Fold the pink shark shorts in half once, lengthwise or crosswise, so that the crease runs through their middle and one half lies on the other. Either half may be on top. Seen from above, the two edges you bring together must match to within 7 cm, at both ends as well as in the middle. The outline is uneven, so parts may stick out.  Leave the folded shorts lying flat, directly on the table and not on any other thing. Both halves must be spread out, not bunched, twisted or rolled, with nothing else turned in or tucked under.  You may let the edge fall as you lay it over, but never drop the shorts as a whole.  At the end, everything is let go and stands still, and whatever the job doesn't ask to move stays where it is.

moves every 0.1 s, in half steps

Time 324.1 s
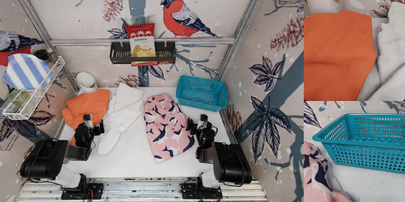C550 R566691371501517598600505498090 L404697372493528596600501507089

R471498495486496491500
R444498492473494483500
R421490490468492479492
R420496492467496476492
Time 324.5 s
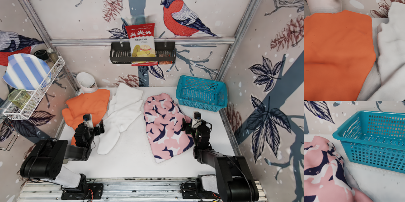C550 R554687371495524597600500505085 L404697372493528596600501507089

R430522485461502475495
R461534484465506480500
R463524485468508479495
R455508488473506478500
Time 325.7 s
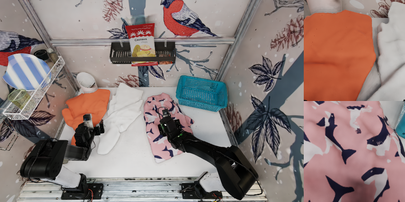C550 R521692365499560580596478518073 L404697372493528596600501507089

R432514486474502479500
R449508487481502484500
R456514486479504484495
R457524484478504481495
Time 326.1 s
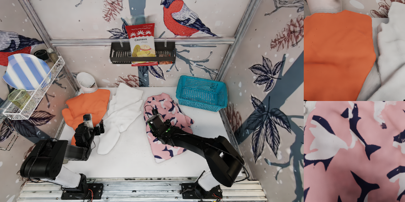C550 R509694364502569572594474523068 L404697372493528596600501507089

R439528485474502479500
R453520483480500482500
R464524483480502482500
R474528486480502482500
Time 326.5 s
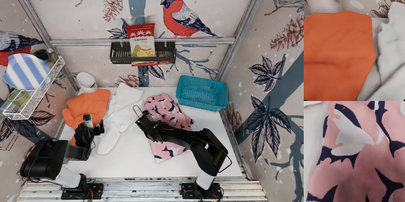C550 R499698363505576564591470528067 L404697372493528596600501507089

R467532487480500482500
R469532486480500482500
R481522484484500486500
R488518488489500490500
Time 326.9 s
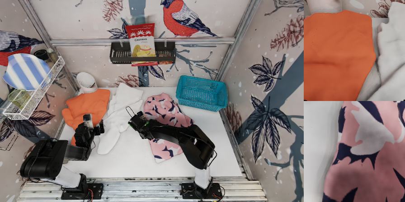C550 R494703362510581558589466531067 L404697372493528596600501507089

R492518488494500495500
R489518490495500496500
R485518493
R485516495
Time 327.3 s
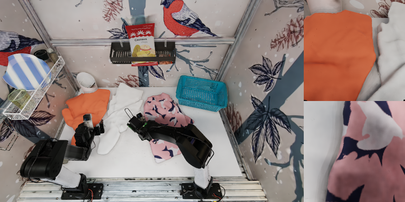C550 R493706360512582556588465532067 L404697372493528596600501507089

R484514497
R483512499
R484506501
R486502502
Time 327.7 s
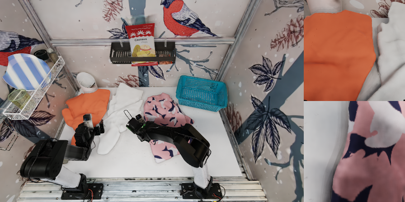C550 R492708360512582556588465532067 L404697372493528596600501507089

R489498504
R490496502
R490496502
R490498502
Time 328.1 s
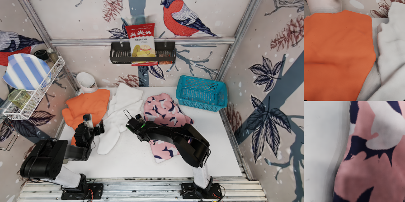C550 R491708360512582556588466532067 L404697372493528596600501507089

R493498501
hold
R503502497
R505500498
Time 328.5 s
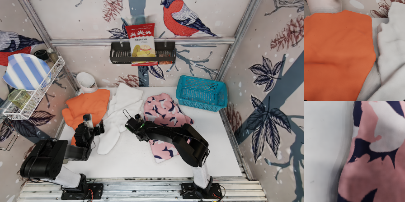C550 R490708360511582556588466532067 L404697372493528596600501507089

R504500500
hold
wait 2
R500504500
R499510497
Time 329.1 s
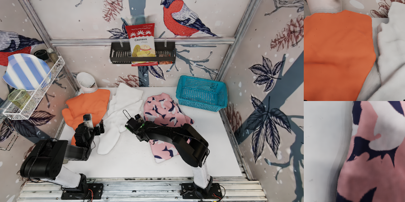C550 R491708360512582556588465532067 L404697372493528596600501507089

R497514497
R495516496
R494520495
R496520494
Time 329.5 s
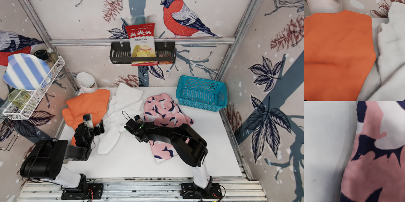C550 R489710359512582556588465532067 L404697372493528596600501507089

R498522495
R502524496
R506528496
R509530495
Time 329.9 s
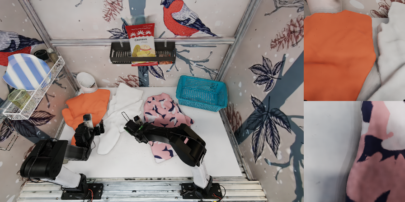C550 R489712359512582556588465532067 L404697372493528596600501507089

R509530495
R506528496
R506528496
R506528496
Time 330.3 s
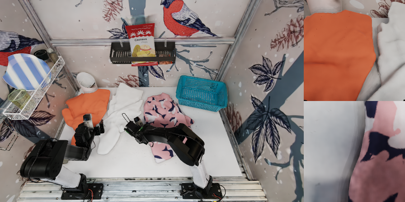C550 R489714359512582556588465532067 L404697372493528596600501507089

R506528496
R509530495
R510536493
R511538490
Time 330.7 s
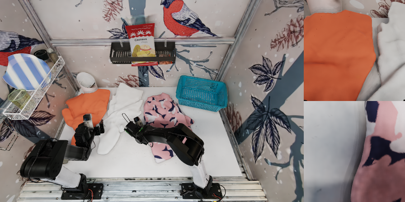C550 R488715360510580558589466531067 L404697372493528596600501507089

R500500500500500500500
R500500500500500500500
hold
hold
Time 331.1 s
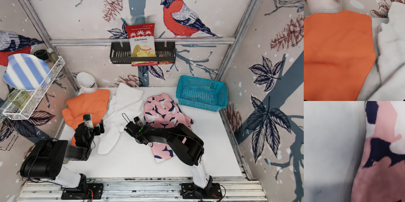C550 R488715361510580559589466530067 L404697372493528596600501507089

R500496500500500500485
R500488500500500500485
R500488500500500500460
R500490500500500500460
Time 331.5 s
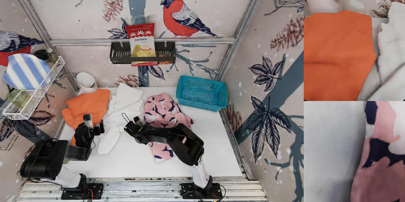C550 R488714361511580559589466531027 L404697372493528596600501507089

R500492500500500500463
R498494499499500502483
R498496499499498502491
R499498497499498502491
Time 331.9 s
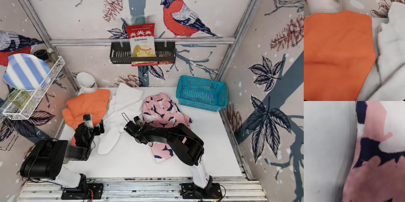C550 R488714361512580559589465530009 L404697372493528596600501507089

R499498497499498502492
hold
hold
hold
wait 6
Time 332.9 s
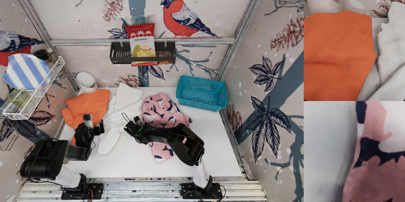C550 R488714361511580559589466530009 L404697372493528596600501507089

hold
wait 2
R500464500498500510492
R500432500493500521492
R500392496487500532492
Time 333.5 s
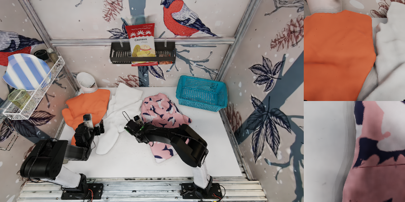C550 R487709359505582556590472532009 L404697372493528596600501507089

R500368496486500540492
R496360494484502543492
R492360488482502544492
R497374483479500545492
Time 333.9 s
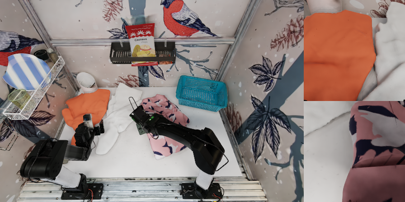C550 R487687358486585551594495534009 L404697372493528596600501507089

R505388480476498546492
R529406489474498545492
R542418500474498545492
R554434512477496545492
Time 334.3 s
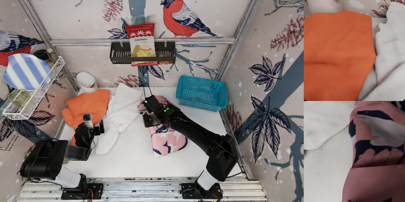C550 R493673358467585541592521532009 L404697372493528596600501507089

R557446520481494542492
R541462517485492533492
R544478518486490531492
R550486521486490531492
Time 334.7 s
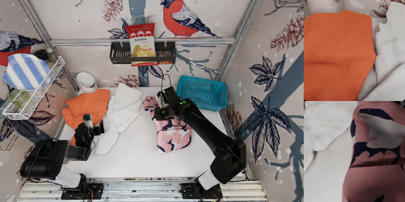C550 R504668361453581534587538530009 L404697372493528596600501507089

R540488519489490528492
R549498523489492528492
R551510519488490530492
R536514512488490525492
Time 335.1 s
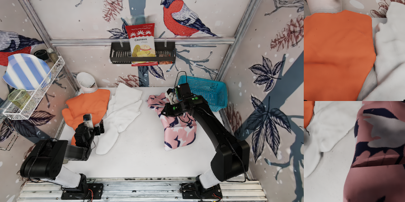C550 R514666366442575531581551528009 L404697372493528596600501507089

R544526520489490524492
R546538524486490525492
R541544521485490522492
R554550527484494519492
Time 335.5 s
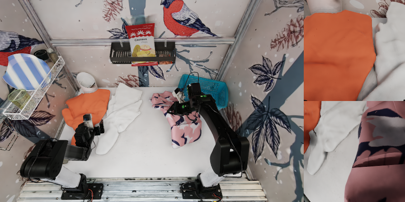C550 R521669369433569527574561529009 L404697372493528596600501507089

R559554525485496517492
R557550524485496517492
R563552529486498516492
R574556535485502513492
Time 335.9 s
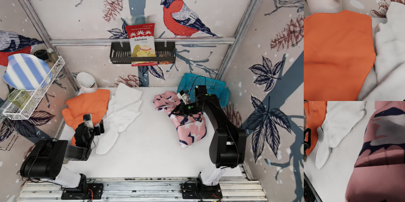C550 R527673370423561518564572528009 L404697372493528596600501507089

R585558546490506508492
R598570554495508502492
R610580562498510495492
R601578558499510493492
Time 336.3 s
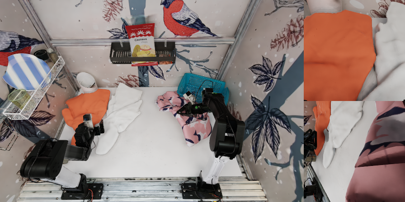C550 R536677374417553517555580525009 L404697372493528596600501507089

R588582548499506488492
R585596544498506481492
R587606545499506478492
R588612548500506471492
